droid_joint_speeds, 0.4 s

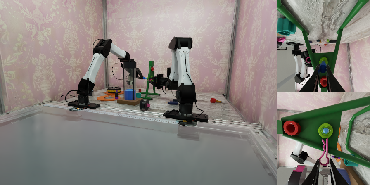R joints 25 110 29 86 -43 89, 317 -30 144, 37 93 2, 8 -1 -100, 23. L joints -13 123 103 -59 58 -100, 400 63 149, -9 -85 -52, 99 -13 4, 16. Camera -796 -343 273, 92 33 -19, 34 -94 0

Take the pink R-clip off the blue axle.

[0.00, 0.00, 0.00, 0.00, 0.00, 0.00, 1.00, 0.00, 0.00, 0.00, 0.00, 0.00, 0.00, 1.00]
